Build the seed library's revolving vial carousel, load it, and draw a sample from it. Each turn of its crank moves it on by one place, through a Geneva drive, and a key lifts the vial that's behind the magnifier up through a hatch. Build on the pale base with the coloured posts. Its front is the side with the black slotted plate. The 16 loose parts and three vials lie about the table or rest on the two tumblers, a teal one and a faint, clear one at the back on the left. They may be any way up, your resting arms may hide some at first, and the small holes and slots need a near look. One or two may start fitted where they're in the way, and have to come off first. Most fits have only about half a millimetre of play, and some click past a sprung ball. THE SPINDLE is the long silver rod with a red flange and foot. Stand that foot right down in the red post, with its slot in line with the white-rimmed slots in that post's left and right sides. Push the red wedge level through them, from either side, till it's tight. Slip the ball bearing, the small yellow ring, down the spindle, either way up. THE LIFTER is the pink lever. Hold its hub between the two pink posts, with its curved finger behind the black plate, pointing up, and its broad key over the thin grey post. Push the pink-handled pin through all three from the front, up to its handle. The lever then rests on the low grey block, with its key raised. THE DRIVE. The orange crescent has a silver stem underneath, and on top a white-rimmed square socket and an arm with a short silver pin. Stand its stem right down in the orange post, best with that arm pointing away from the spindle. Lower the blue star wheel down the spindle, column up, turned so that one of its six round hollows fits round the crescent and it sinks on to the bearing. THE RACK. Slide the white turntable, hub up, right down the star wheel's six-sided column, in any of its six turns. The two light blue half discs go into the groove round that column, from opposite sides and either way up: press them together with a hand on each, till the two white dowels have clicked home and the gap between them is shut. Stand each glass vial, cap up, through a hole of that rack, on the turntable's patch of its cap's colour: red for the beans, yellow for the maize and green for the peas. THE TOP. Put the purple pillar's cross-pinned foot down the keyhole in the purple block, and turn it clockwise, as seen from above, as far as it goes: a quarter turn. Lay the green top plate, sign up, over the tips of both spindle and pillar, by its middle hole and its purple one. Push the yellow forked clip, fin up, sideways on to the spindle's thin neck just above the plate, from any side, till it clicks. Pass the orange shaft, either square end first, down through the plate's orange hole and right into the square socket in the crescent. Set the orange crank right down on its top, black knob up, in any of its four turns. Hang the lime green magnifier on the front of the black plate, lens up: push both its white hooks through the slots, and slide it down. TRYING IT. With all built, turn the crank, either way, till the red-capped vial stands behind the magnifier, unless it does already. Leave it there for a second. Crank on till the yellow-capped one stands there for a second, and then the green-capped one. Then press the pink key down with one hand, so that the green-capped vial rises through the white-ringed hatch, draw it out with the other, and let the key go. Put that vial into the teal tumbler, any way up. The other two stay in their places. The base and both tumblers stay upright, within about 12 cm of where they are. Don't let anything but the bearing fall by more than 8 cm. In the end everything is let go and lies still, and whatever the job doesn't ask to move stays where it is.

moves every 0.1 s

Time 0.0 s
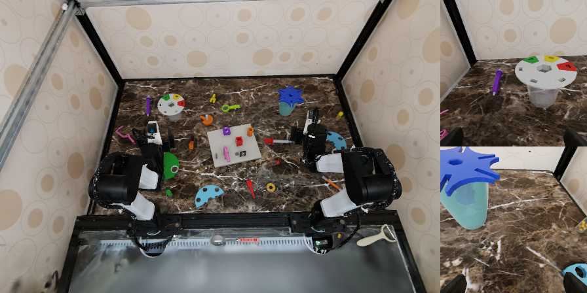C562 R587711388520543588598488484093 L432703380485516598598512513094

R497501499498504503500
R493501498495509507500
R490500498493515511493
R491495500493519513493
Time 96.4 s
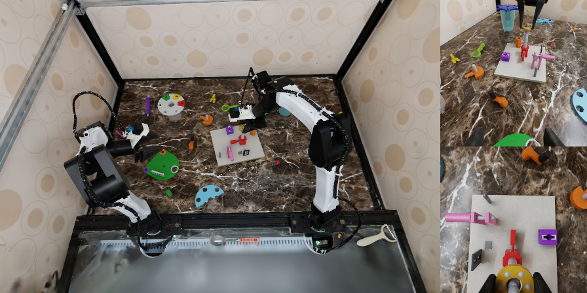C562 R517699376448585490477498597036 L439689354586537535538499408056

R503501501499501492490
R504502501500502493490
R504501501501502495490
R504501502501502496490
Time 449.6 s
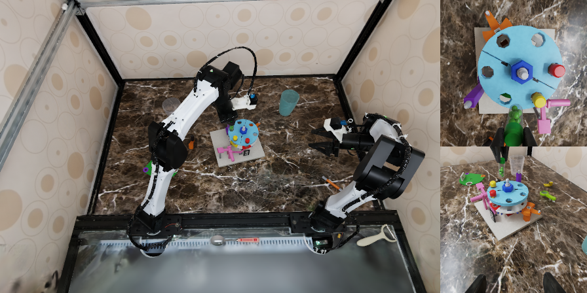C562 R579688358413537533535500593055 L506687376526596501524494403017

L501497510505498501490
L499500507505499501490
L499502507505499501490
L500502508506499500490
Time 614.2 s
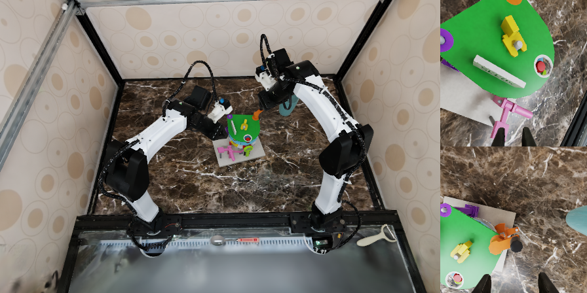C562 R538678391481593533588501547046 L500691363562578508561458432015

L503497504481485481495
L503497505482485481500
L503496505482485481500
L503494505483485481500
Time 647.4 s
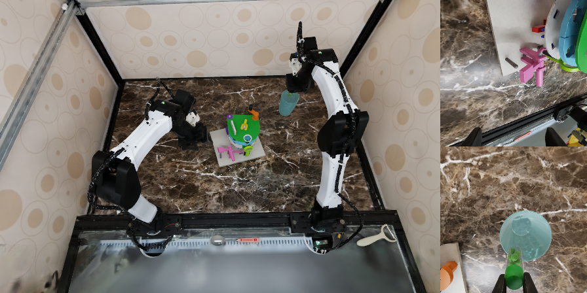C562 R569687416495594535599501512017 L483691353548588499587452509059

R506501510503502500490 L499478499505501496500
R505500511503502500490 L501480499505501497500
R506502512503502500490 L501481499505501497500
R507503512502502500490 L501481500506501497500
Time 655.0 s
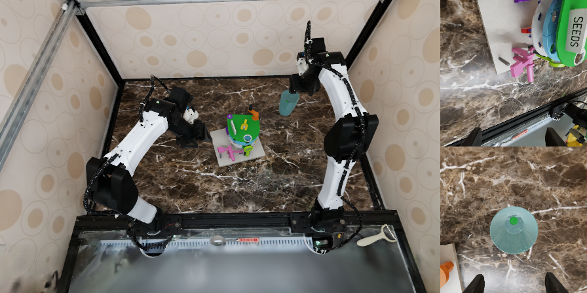C562 R573683413496592540600501508059 L483685353551586503586449507060

R500496484497501500500
R500498487
R499497489
R499495490
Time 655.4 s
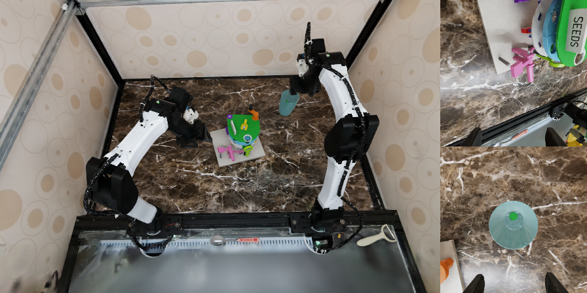C562 R574684412496593537600501508059 L483685353551586503586449507060

R499494490
R499493492
R499494495
R499497497
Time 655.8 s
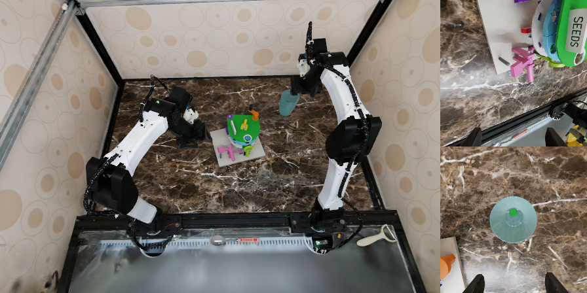C562 R574682410496592538600501507059 L483685353551586503586449507060

R499501499
R499503500
R499502501
R500502501
R500502501
R500502501
R500502501
R500502501
R500502501
R500502501
R500502501
R500502501
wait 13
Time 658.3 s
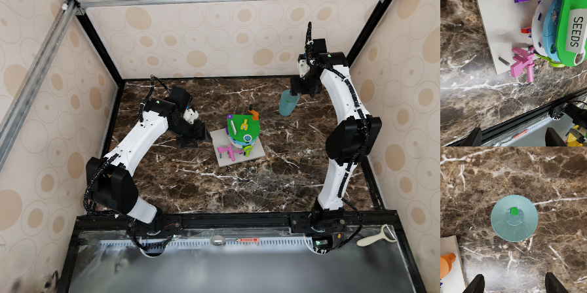C562 R573682409496593537600501507059 L483685353551586503586449507060

hold
hold
hold
hold
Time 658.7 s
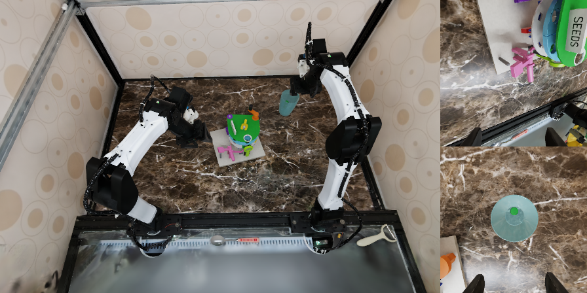C562 R573682409496593537600501507059 L483685353551586503586449507060

done
